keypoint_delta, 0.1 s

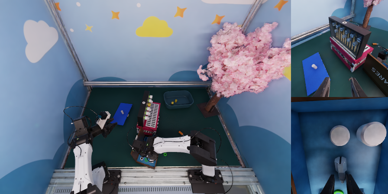R 32 882 260, 1 98 19, 94 5 -33, 21. L -183 679 380, 69 31 65, 69 0 -73, 36. Camera 903, 1 76 65, 100 -1 0

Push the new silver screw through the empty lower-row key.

R500500500504500499495500502 L500500500497500503503500497
